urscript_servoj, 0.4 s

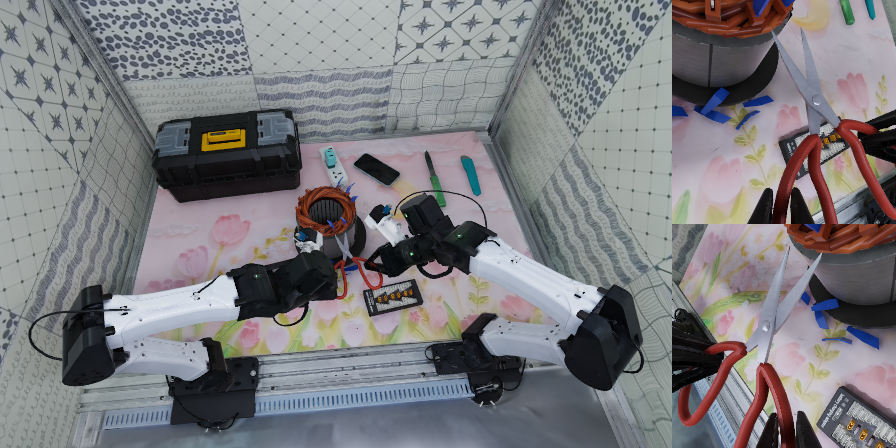R joints 35 61 45 -35 -28 13, 183 -72 174, 15 71 -69, 58 -63 -52, 9. L joints -72 66 47 -29 -21 -58, 161 20 170, 50 -48 -72, -21 -87 44, 10. Camera -192 20 930, 54 -2 -84, -7 -100 -2
servoj([0.6170, 1.0634, 0.7820, -0.6161, -0.4880, 0.2332]) # right
rq_move(229) # right
servoj([-1.2547, 1.1575, 0.8159, -0.5075, -0.3649, -1.0048]) # left
rq_move(225) # left

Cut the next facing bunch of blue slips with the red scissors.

servoj([0.6188, 1.0775, 0.7862, -0.6136, -0.4951, 0.1861]) # right
rq_move(255) # right
servoj([-1.2657, 1.1675, 0.8220, -0.5225, -0.3873, -1.0032]) # left
rq_move(255) # left
